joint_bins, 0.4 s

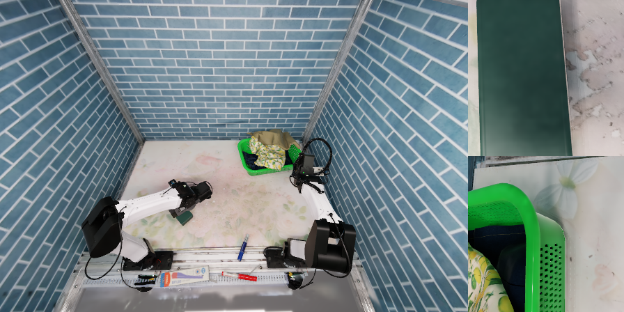R joints -10 73 50 -19 13 74, 358 -401 175, 67 -34 -65, -73 -15 -67, 55. L joints -49 87 57 -61 -33 -89, 226 183 100, 40 38 -84, 64 -77 -5, 93. Camera -142 -50 879, 65 -2 -76, -2 -100 1

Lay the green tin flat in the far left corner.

128 128 128 128 128 128 149 126 125 121 127 121 111 255
